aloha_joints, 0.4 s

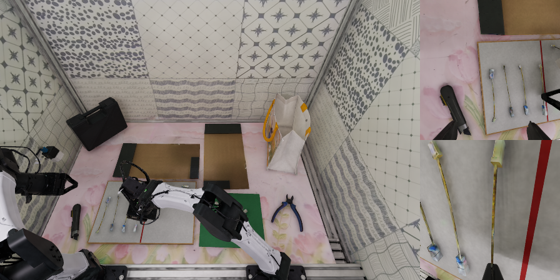R joints 66 133 105 -38 -11 69, 197 200 37, -2 44 -90, -4 -90 -44, 1. L joints 39 76 76 -79 27 40, 236 400 229, 42 -25 -87, -11 -97 22, 63. Camera -116 -79 896, 63 0 -77, 0 -100 0
[0.681, 1.322, 1.333, -1.377, 0.466, 0.697, 0.66, 1.144, 2.326, 1.833, -0.660, -0.195, 1.196, 0.01]

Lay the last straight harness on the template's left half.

[0.681, 1.322, 1.333, -1.377, 0.466, 0.697, 0.66, 1.153, 2.344, 1.836, -0.647, -0.159, 1.199, 0.00]
